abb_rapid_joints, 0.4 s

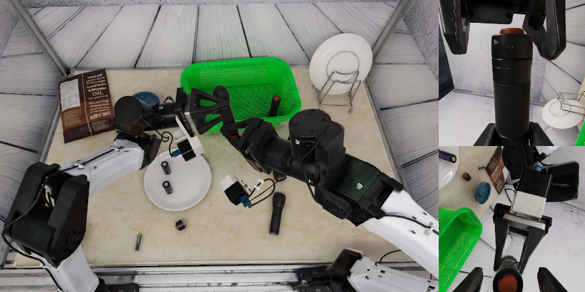R joints 41 62 61 -20 -8 -108, 264 -51 322, 63 70 -34, 3 42 91, 52. L joints -27 109 68 70 65 61, 341 -37 313, -8 -98 18, -6 -18 -98, 27. Camera -24 -5 800, 49 -3 -87, -8 -100 -1
T_ROB_R: MoveAbsJ [40.6,61.9,61.3,-20.4,-7.7,-107.9], vmax, fine, tool0;
T_ROB_R: g_MoveTo 51.8;
T_ROB_L: MoveAbsJ [-26.6,109.3,67.6,69.8,65.2,60.8], vmax, fine, tool0;
T_ROB_L: g_MoveTo 27.1;

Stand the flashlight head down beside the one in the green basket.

T_ROB_R: MoveAbsJ [36.8,69.8,64.9,-16.7,-11.0,-109.4], vmax, fine, tool0;
T_ROB_R: g_MoveTo 46.8;
T_ROB_L: MoveAbsJ [-26.0,109.0,67.4,69.8,65.3,60.6], vmax, fine, tool0;
T_ROB_L: g_MoveTo 0.0;
